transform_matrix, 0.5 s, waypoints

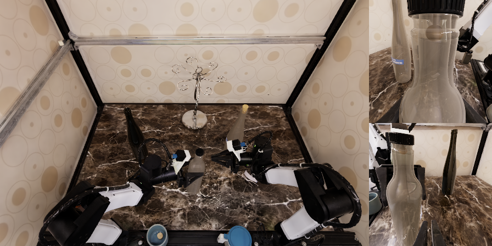R 274 -64 185, 4 100 -5, 100 -4 -1, 7. L 233 7 186, 28 -95 -12, -95 -30 10, 64. Camera -127 54 899, 63 0 -77, 1 -100 0
right matrix: 0.016 0.999 0.042 0.274 0.046 -0.043 0.998 -0.064 0.999 -0.014 -0.046 0.185; gripper: 0.007
left matrix: 0.126 -0.950 0.285 0.233 -0.086 -0.296 -0.951 0.007 0.988 0.095 -0.119 0.186; gripper: 0.064

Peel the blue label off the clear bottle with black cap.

right matrix: 0.017 0.999 0.030 0.278 0.012 -0.031 0.999 -0.061 1.000 -0.017 -0.012 0.187
left matrix: 0.017 -0.982 0.189 0.225 -0.017 -0.189 -0.982 0.000 1.000 0.014 -0.019 0.221; gripper: 0.023
